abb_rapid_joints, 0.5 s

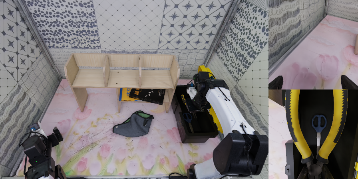R joints -5 83 80 -72 6 -9, 300 -342 190, 22 -11 -97, 7 -99 13, 19. L joints 28 14 6 -14 0 0, 212 418 119, 82 43 -38, 47 -88 1, 88. Camera -117 -17 799, 68 -2 -73, -2 -100 1
T_ROB_R: MoveAbsJ [-5.3,83.4,80.0,-72.3,5.7,-9.3], vmax, fine, tool0;
T_ROB_R: g_MoveTo 18.7;
T_ROB_L: MoveAbsJ [28.4,13.8,5.9,-13.7,0.4,0.5], vmax, fine, tool0;
T_ROB_L: g_MoveTo 88.4;

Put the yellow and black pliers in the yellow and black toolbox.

T_ROB_R: MoveAbsJ [-11.2,90.3,62.3,-45.5,5.9,-14.0], vmax, fine, tool0;
T_ROB_R: g_MoveTo 0.0;
